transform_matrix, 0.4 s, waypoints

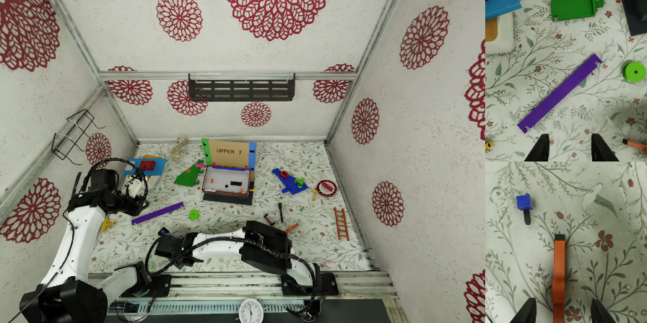R 115 178 34, 29 36 -89, 80 -60 2, 43. L 249 319 181, 47 -17 -87, -34 -94 0, 34. Camera -130 -64 879, 64 0 -77, -1 -100 0
right matrix: 0.530 0.798 0.287 0.115 0.714 -0.603 0.357 0.178 0.458 0.015 -0.889 0.034; gripper: 0.043
left matrix: 0.816 -0.343 0.466 0.249 -0.300 -0.939 -0.167 0.319 0.495 -0.003 -0.869 0.181; gripper: 0.034

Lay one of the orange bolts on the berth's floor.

right matrix: 0.524 0.803 0.283 0.119 0.707 -0.596 0.381 0.189 0.475 0.001 -0.880 0.026; gripper: 0.044
left matrix: 0.816 -0.343 0.465 0.249 -0.300 -0.939 -0.167 0.319 0.494 -0.003 -0.869 0.181
